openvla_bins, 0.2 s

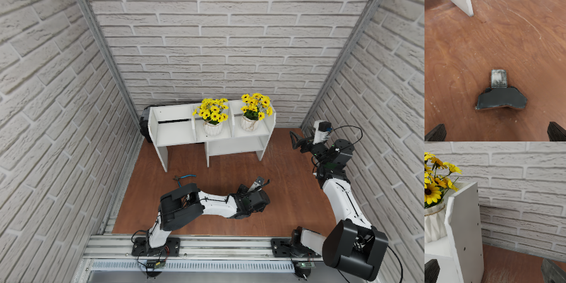R 392 -45 753, -30 -72 62, 95 -22 20, 94. L 208 254 850, 41 -10 91, 84 44 -33, 94. Camera 885, 0 -64 -76

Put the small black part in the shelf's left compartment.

128 128 128 128 128 128 255 128 128 128 128 128 128 255
